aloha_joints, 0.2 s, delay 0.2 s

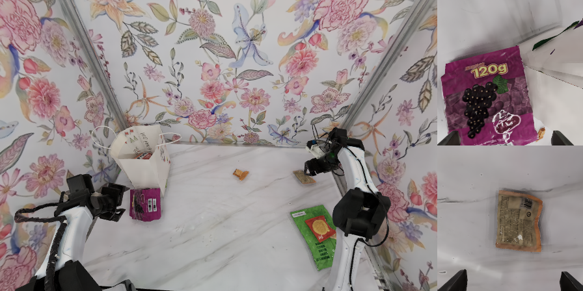R joints -12 136 134 -74 -9 -32, 510 -384 113, 26 11 -96, 36 -93 -1, 80. L joints 30 77 55 -39 25 -57, 310 404 142, 60 -14 -79, 78 -11 62, 79. Camera -44 23 834, 69 3 -72, 5 -100 0
[0.527, 1.339, 0.966, -0.687, 0.437, -0.991, 0.84, -0.206, 2.381, 2.341, -1.289, -0.161, -0.559, 0.85]

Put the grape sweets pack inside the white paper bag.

[0.547, 1.411, 0.930, -0.643, 0.497, -1.101, 0.85, -0.206, 2.381, 2.341, -1.289, -0.161, -0.559, 0.86]
